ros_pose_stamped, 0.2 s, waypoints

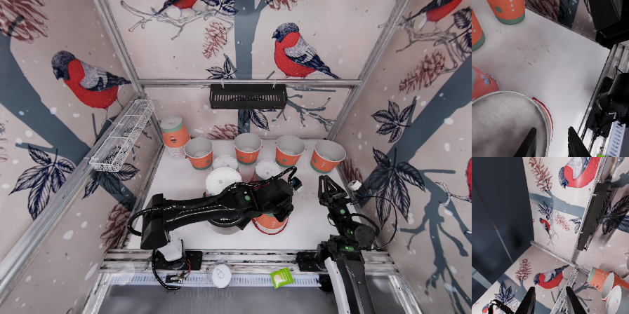R 194 -252 335, 80 35 49, 53 -2 -85, 27. L 144 -137 235, 30 -68 -67, -86 -50 12, 27. Camera -152 55 849, 66 1 -75, 1 -100 0
right_pose: {position: {x: 0.1943, y: -0.2518, z: 0.3348}, orientation: {x: -0.450, y: 0.225, z: -0.554, w: 0.664}}
right_gripper: {position: 0.0267}
left_pose: {position: {x: 0.1436, y: -0.1369, z: 0.2350}, orientation: {x: 0.804, y: -0.433, z: 0.321, w: 0.251}}
left_gripper: {position: 0.0270}

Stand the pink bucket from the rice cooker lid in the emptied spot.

right_pose: {position: {x: 0.1941, y: -0.2515, z: 0.3350}, orientation: {x: -0.450, y: 0.225, z: -0.554, w: 0.664}}
right_gripper: {position: 0.0265}
left_pose: {position: {x: 0.1498, y: -0.1122, z: 0.2577}, orientation: {x: 0.808, y: -0.430, z: 0.329, w: 0.233}}
left_gripper: {position: 0.0269}
